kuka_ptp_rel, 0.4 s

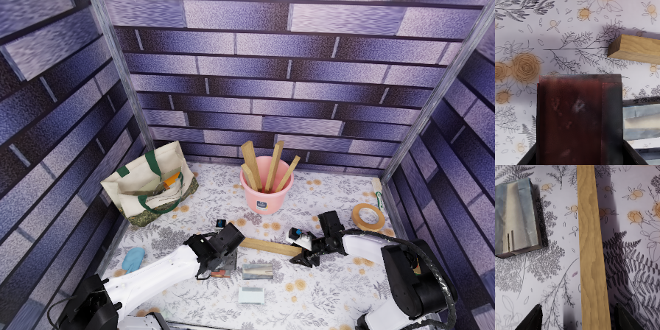R joints 14 92 40 -17 -42 -53, 265 -126 37, 11 70 -70, 97 -23 -8, 57. L joints -47 76 51 -47 -13 -41, 221 129 98, 39 -6 -92, -6 -100 4, 62. Camera -115 51 885, 70 -1 -71, -1 -100 1

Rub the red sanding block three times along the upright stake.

R: PTP_REL {A1 14.09, A2 8.35, A3 17.10, A4 -14.02, A5 16.80, A6 7.83}
R: GRIP(62.8)
L: PTP_REL {A1 -3.45, A2 3.57, A3 -5.50, A4 4.86, A5 -3.25, A6 -13.64}
L: GRIP(43.2)
